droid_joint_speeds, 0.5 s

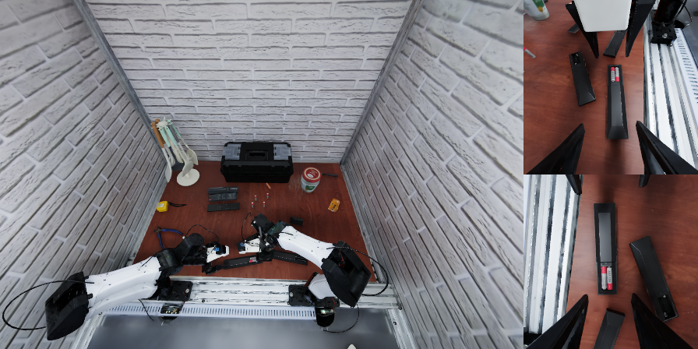R joints 49 80 47 -43 -18 -50, 145 -72 71, -8 37 -93, 99 17 -1, 58. L joints -47 51 13 -5 21 22, 121 72 71, 18 -75 -64, -98 -20 -5, 70. Camera -112 -102 932, 63 2 -77, 3 -100 -1

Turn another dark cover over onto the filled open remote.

[-0.40, 0.13, 0.12, -0.15, 0.07, -0.24, 0.36, 0.37, -0.01, 0.15, -0.01, 0.49, 0.17, 0.26]
